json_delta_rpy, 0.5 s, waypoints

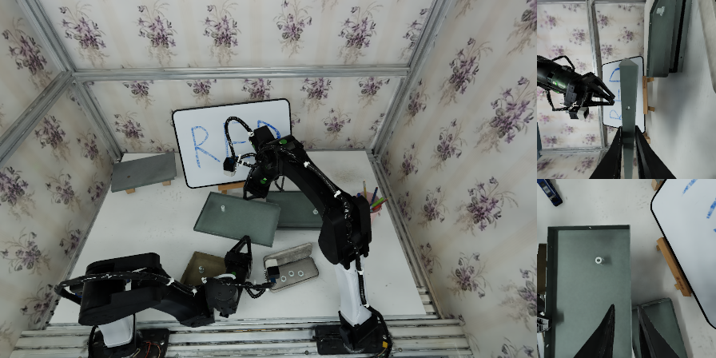R 372 -16 193, 10 48 -87, 97 -25 -2, 25. L 232 -13 146, 97 -25 -1, -1 2 -100, 12. Camera -146 -66 863, 65 -2 -76, -2 -100 0

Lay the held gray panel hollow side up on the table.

{"right": {"position": {"x": 12.8, "y": 10.8, "z": -9.6}, "rotation": {"roll": 2.0, "pitch": -2.6, "yaw": 0.3}}, "left": {"position": {"x": 0.0, "y": 0.1, "z": -0.1}, "grip": 0.00}}
